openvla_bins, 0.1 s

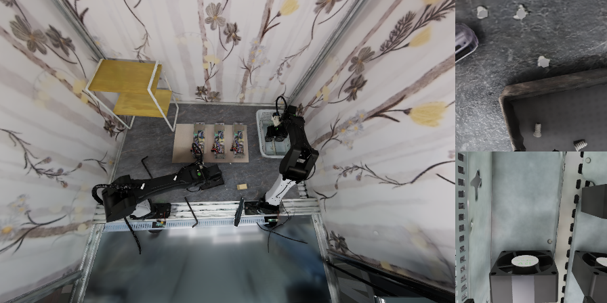R 292 -110 903, -11 15 98, 99 -6 12, 69. L -145 163 788, -9 24 97, 99 -5 11, 22. Camera 856, 8 -38 -92

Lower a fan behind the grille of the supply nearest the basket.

128 128 128 128 128 128 183 128 128 128 128 128 128 54
